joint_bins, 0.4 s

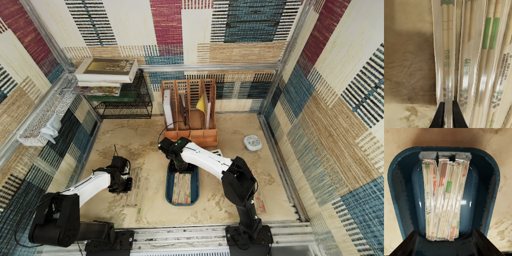R joints 50 113 97 -71 5 51, 265 -17 117, 10 -1 -100, -2 -100 1, 70. L joints -8 79 37 -39 -3 -8, 226 283 18, 13 3 -99, 2 -100 -2, 9. Camera -112 -59 915, 63 -1 -77, -3 -100 -1

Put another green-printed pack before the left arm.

128 129 129 127 128 128 195 129 129 126 132 127 128 0
